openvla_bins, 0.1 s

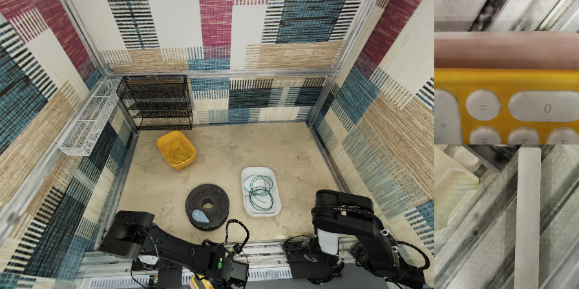R 571 430 729, 39 29 87, 64 60 -48, 43. L -7 477 684, 1 63 78, 62 61 -50, 83. Camera 869, -2 -63 -78

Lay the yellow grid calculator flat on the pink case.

128 128 129 129 127 129 117 128 128 128 128 128 128 192
